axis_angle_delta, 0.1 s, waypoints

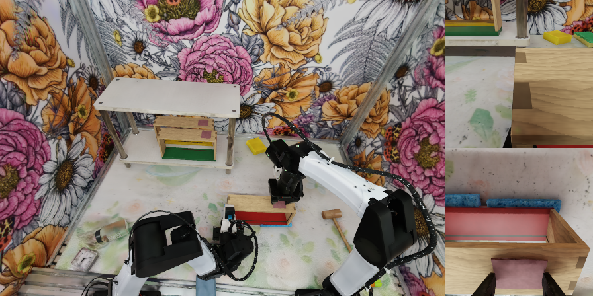R 272 -177 129, -1 -1 -100, -1 -100 1, 43. L 264 0 54, 98 -2 -18, -3 -100 -2, 7. Camera -113 50 790, 69 -3 -72, -1 -100 4

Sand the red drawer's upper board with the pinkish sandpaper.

right position: -0.5 3.3 -1.6; rotation: 0.96 0.29 -0.02 6.6; gripper: 3.3
left position: -0.6 1.1 -2.9; rotation: 0.92 0.35 -0.17 8.7; gripper: 0.0
